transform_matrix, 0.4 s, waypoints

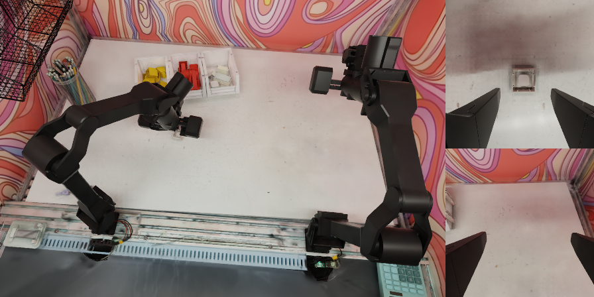R 357 -309 275, 76 -1 -65, -3 -100 -2, 86. L 299 141 59, 26 -5 -96, -15 -99 1, 50. Camera -159 -29 811, 47 2 -88, 8 -100 2
right matrix: 0.647 -0.029 0.762 0.357 -0.032 -0.999 -0.010 -0.309 0.762 -0.018 -0.648 0.275; gripper: 0.086
left matrix: 0.954 -0.145 0.263 0.299 -0.137 -0.989 -0.049 0.141 0.267 0.010 -0.964 0.059; gripper: 0.050

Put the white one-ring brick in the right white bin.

left matrix: 0.955 -0.137 0.263 0.307 -0.129 -0.991 -0.046 0.140 0.266 0.010 -0.964 0.016
